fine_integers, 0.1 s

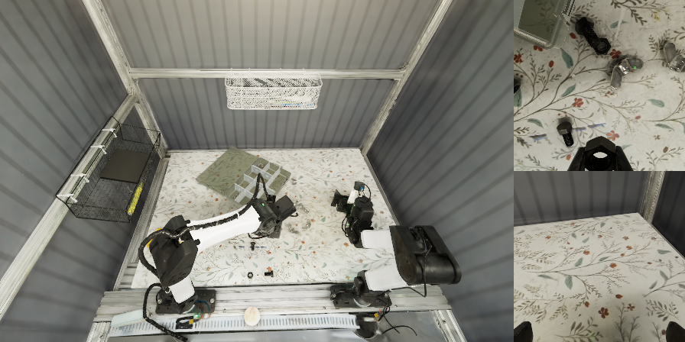R 368 -343 118, 93 -20 -29, -22 -98 -1, 94. L 216 16 116, 27 -8 -96, -24 -97 1, 21. Camera -118 68 880, 63 -2 -77, -3 -100 0
36798,-34280,11754,24190,-2730,17883,9400,21559,1649,11570,30450,-3685,4415,2065

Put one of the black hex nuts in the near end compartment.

36809,-34271,11778,24184,-2730,17895,9400,25398,2675,13590,30155,-4726,5046,0
